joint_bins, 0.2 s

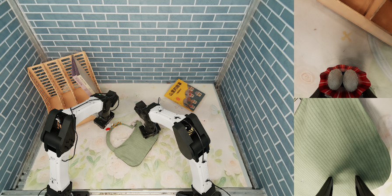R joints 37 117 86 -58 0 12, 307 -75 37, 1 1 -100, 42 -91 0, 36. L joints -23 119 89 -60 -13 -82, 375 186 52, 11 20 -97, 86 -51 -1, 48. Camera -127 -59 891, 64 0 -77, 0 -100 0

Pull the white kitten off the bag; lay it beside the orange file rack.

128 128 128 128 128 128 97 128 125 129 125 128 128 118
